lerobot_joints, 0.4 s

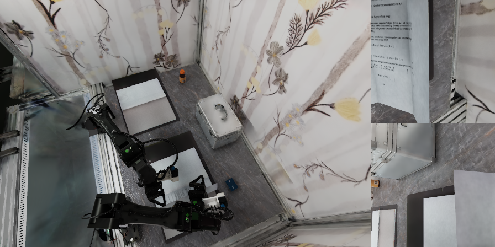R joints -27 92 59 -30 -56 9, 371 -335 155, 60 62 -50, -4 -60 -80, 95. L joints -72 140 139 -43 5 -77, 189 -310 171, 15 -69 -71, -3 -72 70, 73. Camera 229 -466 1012, 20 46 -86, 92 -40 0
{"right_j1.pos": -27.4, "right_j2.pos": 91.5, "right_j3.pos": 59.0, "right_j4.pos": -30.2, "right_j5.pos": -56.4, "right_j6.pos": 8.9, "right_grip.pos": 99, "left_j1.pos": -71.9, "left_j2.pos": 140.1, "left_j3.pos": 138.7, "left_j4.pos": -43.2, "left_j5.pos": 4.9, "left_j6.pos": -77.3, "left_grip.pos": 76}

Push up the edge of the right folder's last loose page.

{"right_j1.pos": -27.4, "right_j2.pos": 91.5, "right_j3.pos": 59.0, "right_j4.pos": -30.2, "right_j5.pos": -56.4, "right_j6.pos": 8.9, "right_grip.pos": 100, "left_j1.pos": -73.2, "left_j2.pos": 150.6, "left_j3.pos": 146.5, "left_j4.pos": -41.8, "left_j5.pos": 4.5, "left_j6.pos": -78.2, "left_grip.pos": 34}
